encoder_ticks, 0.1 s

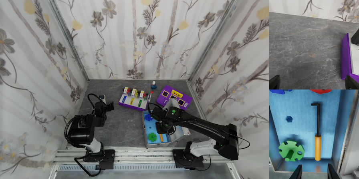R joints 59 77 68 -78 1 54, 117 -115 165, 1 2 -100, 7 -100 -2, 39. L joints 1 91 22 45 4 -7, 389 301 93, 91 -6 -41, -1 -99 11, 96. Camera -127 73 901, 63 -1 -77, -1 -100 1
2714,2920,2826,1158,2056,2665,39,2064,3086,2303,2561,2094,1973,96

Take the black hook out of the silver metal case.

2708,2923,2789,1197,2078,2652,40,2064,3086,2303,2561,2094,1973,97
